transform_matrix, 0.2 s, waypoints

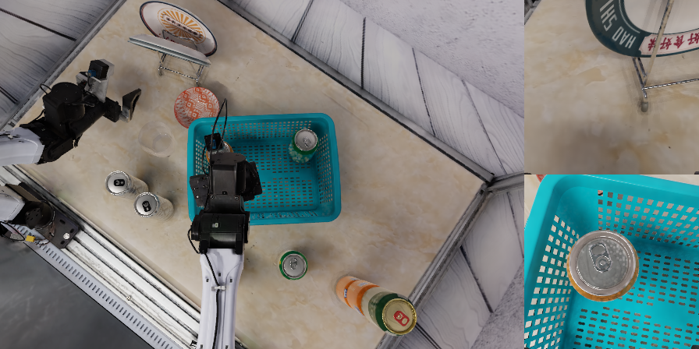R 348 -33 167, 37 42 -83, 76 -65 1, 84. L 382 336 85, 87 13 -48, 11 -99 -6, 88. Camera 277 -188 960, 15 11 -98, 59 -81 0
right matrix: 0.536 0.759 0.371 0.348 0.629 -0.652 0.425 -0.033 0.564 0.006 -0.826 0.167; gripper: 0.084
left matrix: 0.487 0.113 0.866 0.382 0.004 -0.992 0.127 0.336 0.873 -0.059 -0.483 0.085; gripper: 0.088

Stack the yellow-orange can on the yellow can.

right matrix: 0.524 0.770 0.364 0.349 0.633 -0.638 0.438 -0.025 0.570 0.001 -0.822 0.166; gripper: 0.085
left matrix: 0.487 0.113 0.866 0.382 0.003 -0.992 0.127 0.336 0.874 -0.060 -0.483 0.085
